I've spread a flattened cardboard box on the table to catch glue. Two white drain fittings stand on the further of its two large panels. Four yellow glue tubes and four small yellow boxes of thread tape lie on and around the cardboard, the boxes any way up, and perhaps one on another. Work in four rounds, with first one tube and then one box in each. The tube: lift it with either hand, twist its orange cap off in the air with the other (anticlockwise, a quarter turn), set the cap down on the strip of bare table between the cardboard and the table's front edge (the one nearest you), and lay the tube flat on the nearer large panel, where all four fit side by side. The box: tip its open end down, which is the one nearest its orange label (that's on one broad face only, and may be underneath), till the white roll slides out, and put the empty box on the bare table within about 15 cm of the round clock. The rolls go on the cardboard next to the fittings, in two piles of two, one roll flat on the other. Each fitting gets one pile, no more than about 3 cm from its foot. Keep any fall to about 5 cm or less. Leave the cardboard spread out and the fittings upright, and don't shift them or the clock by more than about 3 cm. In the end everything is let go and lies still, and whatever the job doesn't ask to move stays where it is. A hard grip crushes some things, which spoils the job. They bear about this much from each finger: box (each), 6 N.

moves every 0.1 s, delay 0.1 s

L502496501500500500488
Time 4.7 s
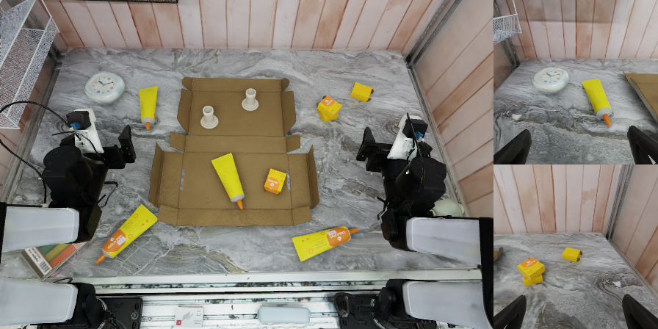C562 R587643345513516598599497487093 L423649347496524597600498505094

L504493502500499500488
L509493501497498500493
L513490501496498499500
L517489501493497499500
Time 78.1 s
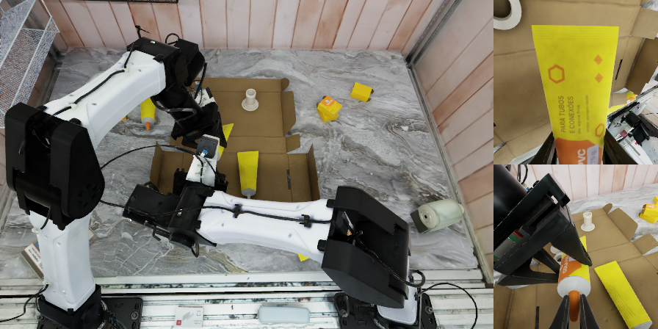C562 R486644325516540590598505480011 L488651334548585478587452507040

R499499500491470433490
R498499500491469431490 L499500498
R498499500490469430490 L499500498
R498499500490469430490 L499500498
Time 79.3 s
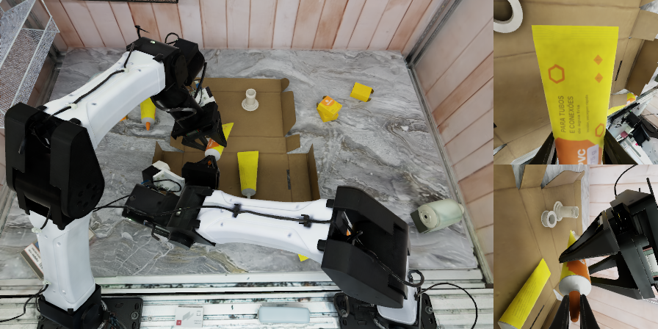C562 R486643325516540590506408539011 L488651334548585479587452507040

R498501500 L500500498
L500500498
L500500498
L501500498
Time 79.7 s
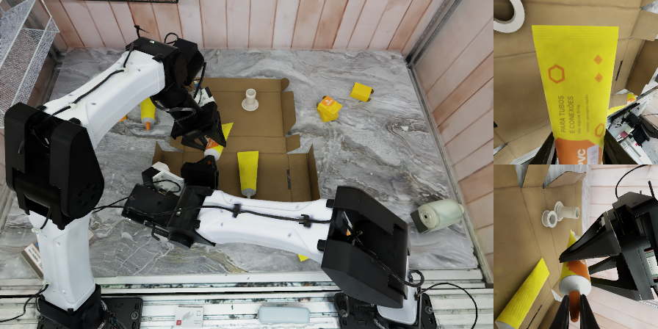C562 R486644325516540590505408539011 L488651335548585479588452507040

L501500497
L501499497
L502499497
L502499497
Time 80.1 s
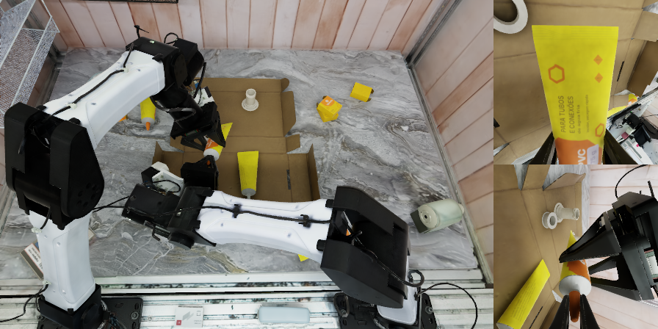C562 R485644325515539591506408539011 L487651335547585479588453507040

R499496497 L502499497
R497491496 L502499497
R497488491500500502490 L502499497
R496486485 L502499498
R498482479498500503490 L502499500
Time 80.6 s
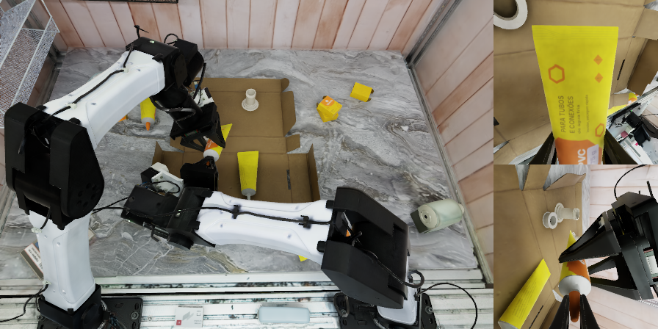C562 R485643324515540590506408539011 L487651334547585477588453508040

R500478474496500504490 L503499503
R509488471490500503490 L501499505505500500490
R517498470485500502490 L498498505508500501490
R525506470479500502490 L493502502511500506490
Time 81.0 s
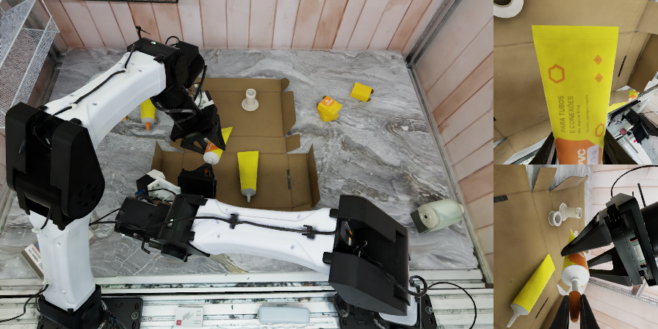C562 R485641318514544589508410543011 L488651332547585475588453508040

R532511471476500501490 L486502502515499511490
R534515471473500500490 L479505502520498518490
R533515471472500501490 L475509504522498522490
R532516471471500501490 L472513506524497525490
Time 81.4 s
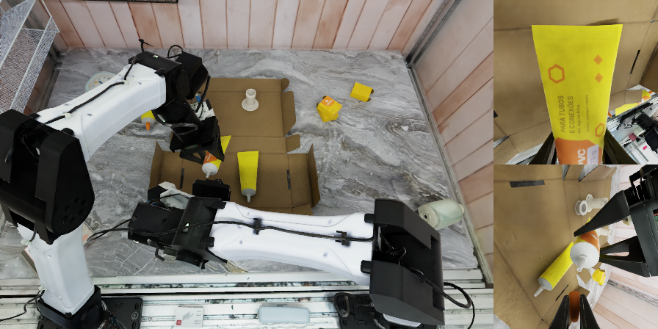C562 R491645310510563577512422562011 L486654326540589479592460504040

R533518471471500500490 L470515509525496527490
R533518470470500500490 L469516511524496527490
R533518469470499500490 L469514513524495525490
R532518467470498500490 L473513518522495521490
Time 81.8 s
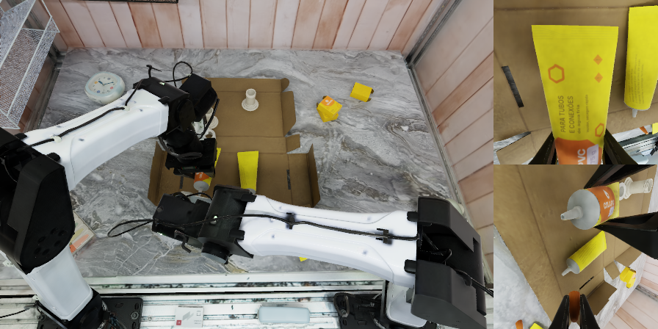C562 R500651302506583555517445582011 L479661320517598493599483498040

R532517467470497500490 L477513519520495517490
R531516466470497500490 L482512522517496513490
R530516465469496500490 L485513521514497510490
R527517466471496501490 L488510521512497507490
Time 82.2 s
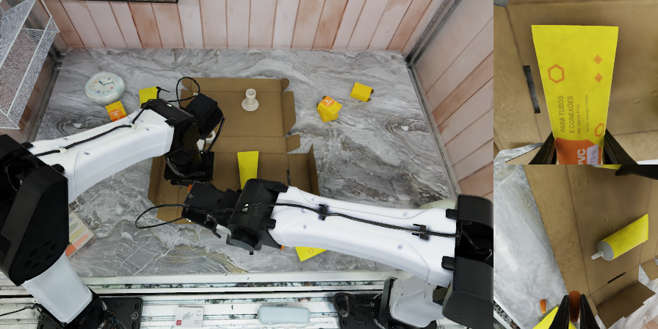C562 R508656295502595531520469593011 L475667319506600501600494499040

R524518467472495502490 L490511520510497506490
R519519471477495501490 L491510518509498506490
R514520476481496501490 L491510517508498506490
R509520481486496500490 L491512516507498506490
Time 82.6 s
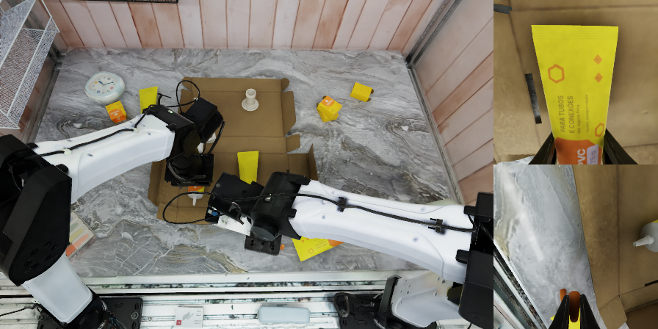C562 R515663289500599510520490597011 L475669320505600504600495499040

R507520485489496499490 L490512515506498506490
R505514488492497498490 L490511515506498506490
R504513490494497497490 L490509514506498506490
R505514491494498496490 L490508515507498506490
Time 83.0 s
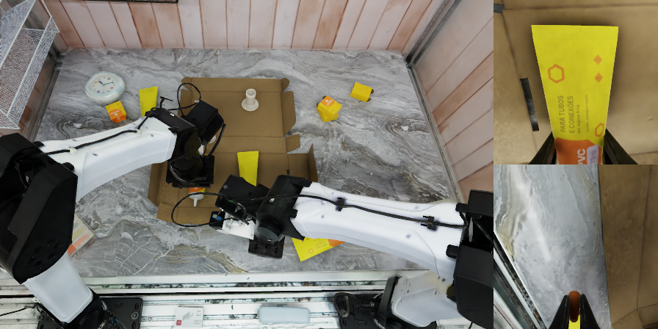C562 R515666287497600506519495598011 L475671320505600504600495499040

R507516491495498496490 L490507514506498506490
R509516491495498495490 L490506513505498506490
R508514491495498495490 L490505513505498506490
R508513492495498495490 L490504514505498506490
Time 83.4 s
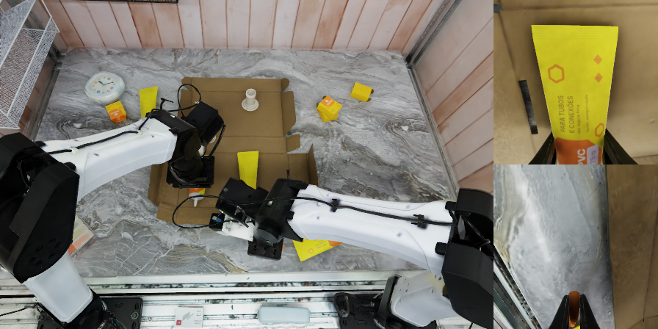C562 R514670287497600505518495598011 L475672320505600505600495499040

R508513492495498496490 L490504514506498506490
R509514492495498495490 L491503513505498505490
R509512492495498495490 L493501511505499504490
R508510492495498495490 L495500507503499503490
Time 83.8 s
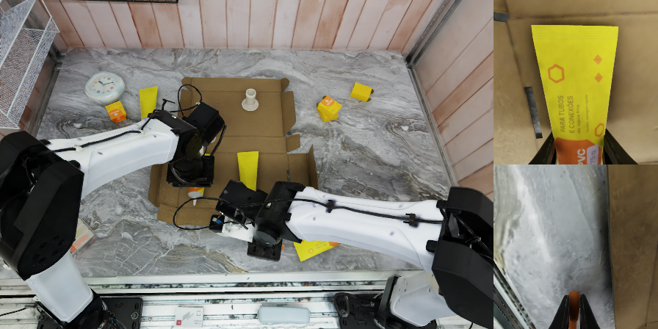C562 R514672287496600505518496598011 L474673322502600507600498499040

R509508491495498495490 L497499505
R509507491495498495490 L498499502
R510507491495498495490
R510506491495498495490
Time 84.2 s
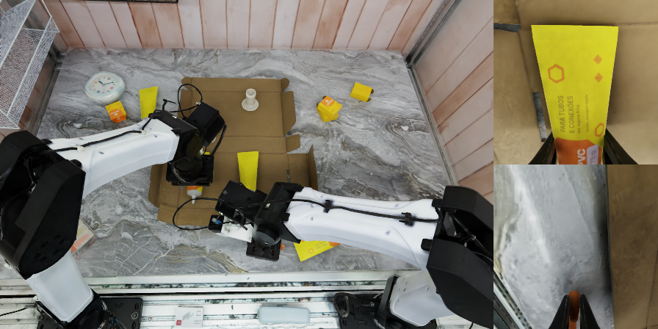C562 R514673287496600505518495598011 L473674323500600509600500500040

R511506490495498494490
R510505491495498495490
R509503493496499496490
R506501496498500497490
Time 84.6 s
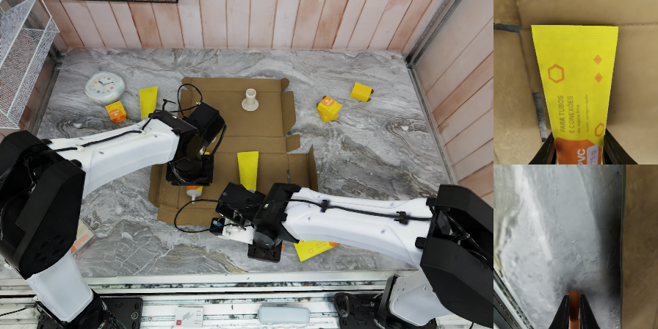C562 R515674286498600502517498599011 L473674323500600509600500500040

R503500497
hold
hold
hold
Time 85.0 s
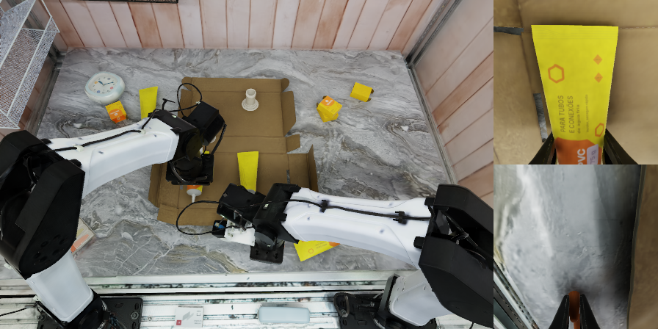C562 R517674285501600501516499599011 L473673324500600510600500500040

hold
hold
hold
R499500502
R499500502
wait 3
R499499501500500501524 L501500500500500500524
R499499501500500501524 L501500500500500500524
R499499501500500501519 L501500500500500500516
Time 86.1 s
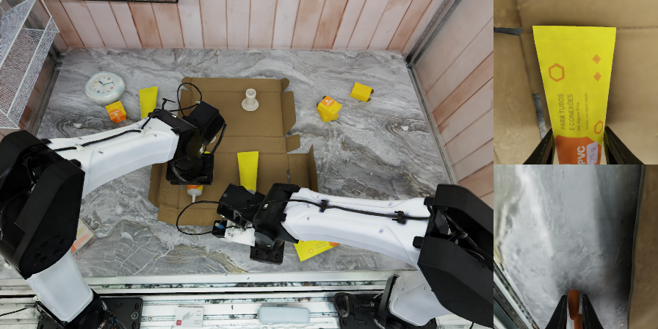C562 R517674285501600500517499599033 L474673324501600510600499500062

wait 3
L502492502501500499500
L504484505503500498500
R495490502501499502500 L504476505503500498500
R492481504502499504500 L502472503503500498500
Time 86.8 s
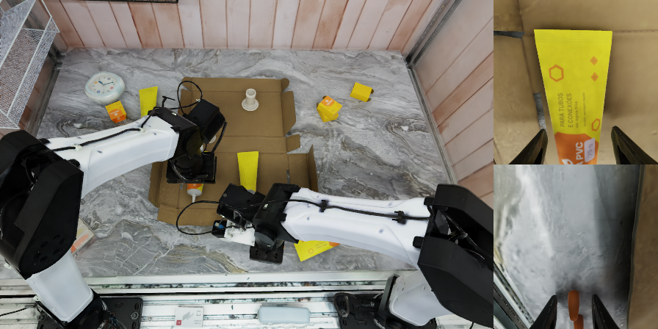C562 R517674285501600501517499599034 L474672324501599510600499500063

R493474503502499504500 L499467501503501499500
R495468502502500503500 L497463498
R501465503501500503500 L490463498
R505464505 L483465497
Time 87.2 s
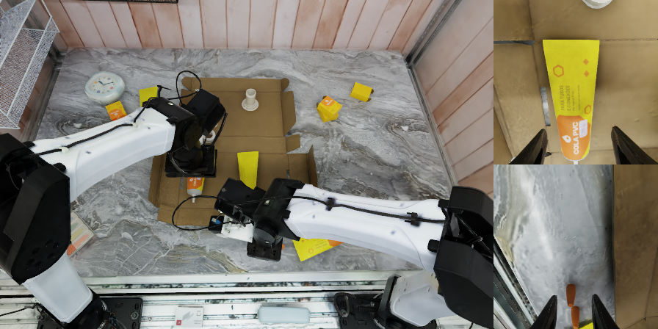C562 R514669286497600502517498599034 L474664325501599511600499500063

R512468511500502503538 L475475493500500500500
R516471516500503505538 L470484489498501501500
R521478522501503508520 L473488489
R523483526501503510500 L476492489498503501500
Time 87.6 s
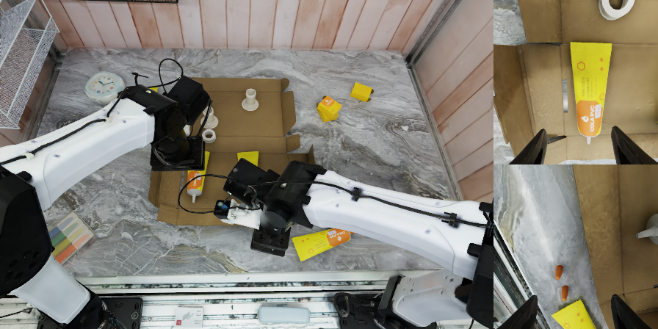C562 R518659292492600505523497597071 L467657325501599511600498503063

R523488528502502511500 L481493490499504501500
R521490529502502511500 L484494491499504500500
R516490530503501513500 L486494492500503500500
R513489532504501514500 L487494492
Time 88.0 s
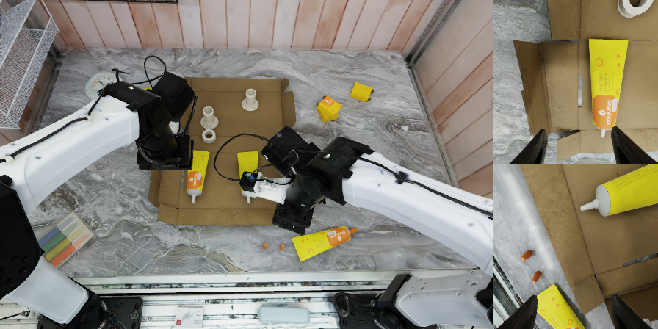C562 R528656303484598507532498595072 L462656325501599510600499502063

R513489532505500515500 L488495492
R513489533506500515500 L489495492
R511489535506500515500 L490496493
R508490536506500515500 L490496493
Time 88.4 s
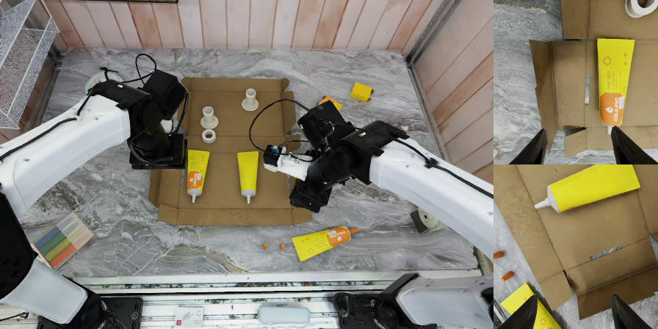C562 R535654313475596512539499592072 L459655324501599510600499502063

R507489538507500515500 L490496493
R507488540508500515500 L490496493
R507487543509501516500 L493499495
R508485546510501516500 L495504496499502501500
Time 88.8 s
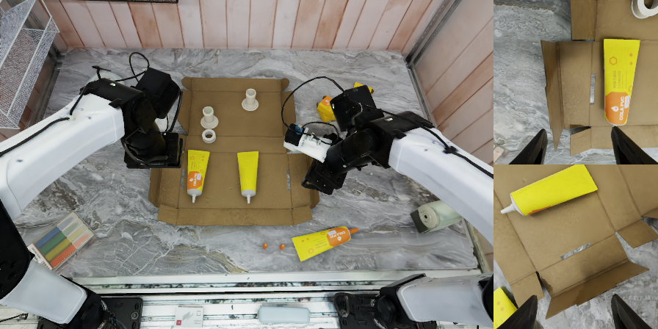C562 R542653325464591519546500589072 L457654325501599510600499502063

R508486546511501516500 L497504496
R509487547511501516500 L497504496
R509488546512501516500 L497504496
R509487547512502516500 L497504496
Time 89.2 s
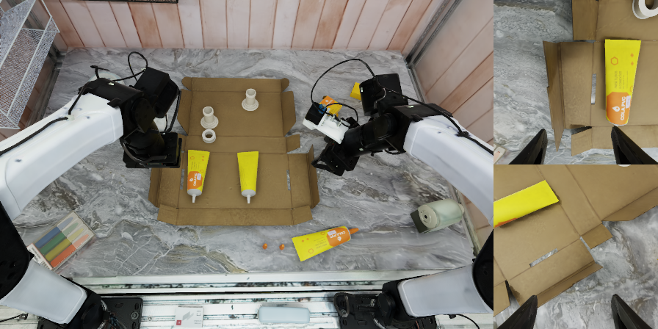C562 R550653338455585528553500585072 L457654325501599510600499502063

R509487548513502516500 L498504496
R510486548514502516500 L498503496
R511487548514502516500 L499502498
R511487548514502515500
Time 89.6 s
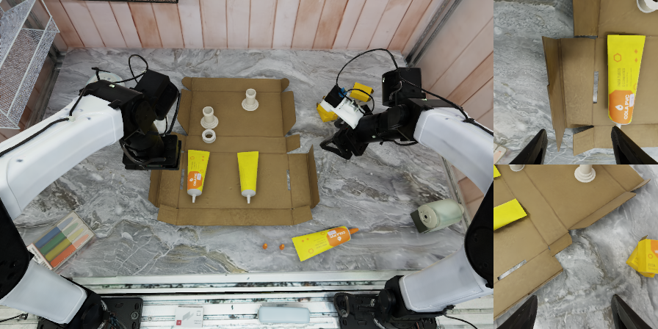C562 R557653350448576538559501580072 L456655323500600509600500501063

R511487549515502515500
R511488548515502514500
R510488545514503514500
R509488542513503513500
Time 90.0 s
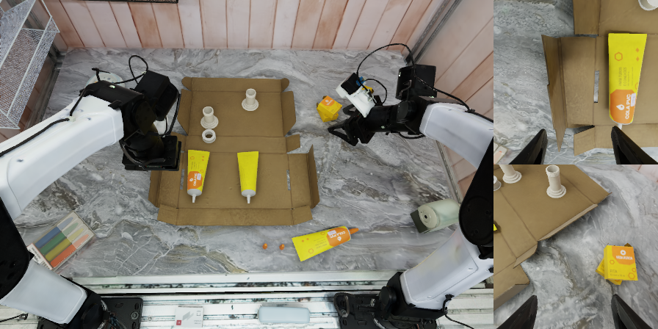C562 R563655362443567547564500577072 L456655323500600509600500500063

R507488537513502512500
R505488534512502511500
R503490529511501509500
R501491527510501508500
